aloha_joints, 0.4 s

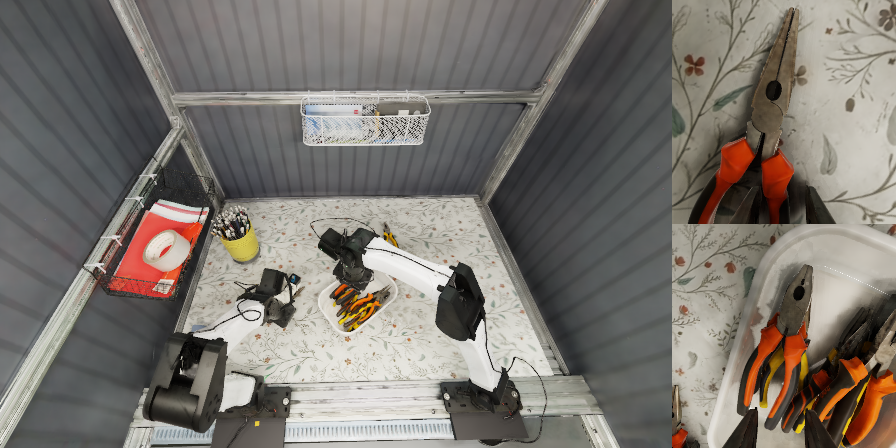R joints 50 125 113 -73 8 83, 298 25 107, 14 -2 -99, -53 -84 -6, 29. L joints -12 78 31 -25 1 19, 247 246 16, 31 -9 -95, -51 -86 -8, 26. Camera -89 76 884, 62 -1 -78, -2 -100 -1
[-0.203, 1.354, 0.543, -0.430, 0.018, 0.337, 0.30, 0.873, 2.179, 1.965, -1.266, 0.131, 1.447, 0.32]

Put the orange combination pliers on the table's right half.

[-0.198, 1.290, 0.560, -0.543, 0.041, 0.352, 0.31, 0.934, 2.244, 2.102, -1.427, 0.188, 1.568, 0.33]
